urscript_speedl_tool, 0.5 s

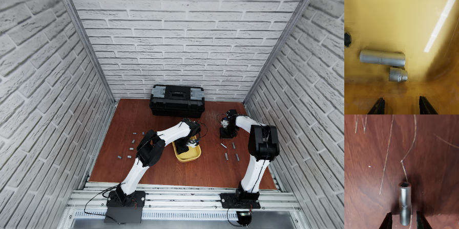R 375 873 499, -9 99 8, 100 9 -1, 27. L 46 833 381, -22 97 -8, 22 -3 -97, 42. Camera 891, 1 78 63, 100 -1 0

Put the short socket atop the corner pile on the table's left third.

speedl(in_tool([0.011, -0.010, -0.116, 0.00, 0.00, 0.00]), a=5) # right
rq_move(180) # right
speedl(in_tool([0.008, -0.002, 0.040, 0.00, 0.00, 0.00]), a=5) # left
rq_move(141) # left
